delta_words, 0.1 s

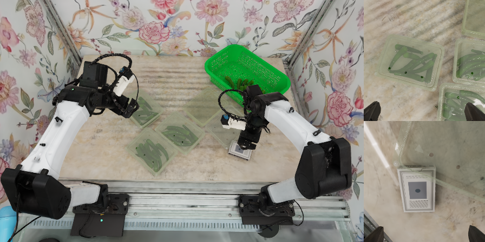R 259 780 384, -1 100 1, 38 -1 92, 89. L -193 656 468, 33 80 51, 83 1 -56, 90. Camera 885, 1 86 51, 100 -1 0

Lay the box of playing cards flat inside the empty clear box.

R right 11 up 5 near 15 tipnear 1 ccw 1 tipright 1 open 1 L right 0 open 1
